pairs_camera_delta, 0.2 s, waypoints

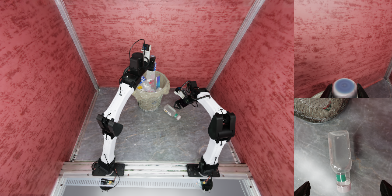R 251 48 936, -37 33 86, 78 -40 49, 89. L 31 -249 737, 45 -66 60, 89 32 -32, 29. Camera 903, 1 -63 -77

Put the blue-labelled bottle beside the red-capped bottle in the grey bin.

R: position x=-8 y=+31 z=+27 rotation rx=-6.2 ry=+0.7 rz=-3.5 grip=+1 | L: position x=+21 y=-7 z=-10 rotation rx=+6.1 ry=+1.9 rz=+1.2 grip=-29
